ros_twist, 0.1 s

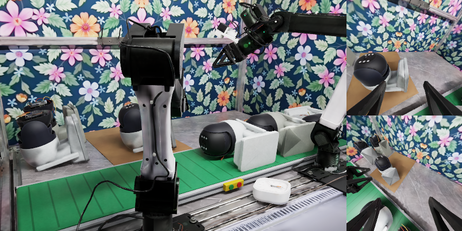R 350 -148 317, 67 47 -57, 57 -82 0, 95. L 348 81 197, 88 -42 -21, -38 -90 19, 73. Camera -436 544 411, 81 -51 -27, -53 -85 1

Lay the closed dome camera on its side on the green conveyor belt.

right_twist: {linear: {x: 0.000, y: 0.000, z: 0.000}, angular: {x: 0.00, y: 0.00, z: 0.00}}
right_gripper: {position: 0.096}
left_twist: {linear: {x: 0.041, y: -0.061, z: -0.042}, angular: {x: -0.03, y: -0.16, z: -0.09}}
left_gripper: {position: 0.070}
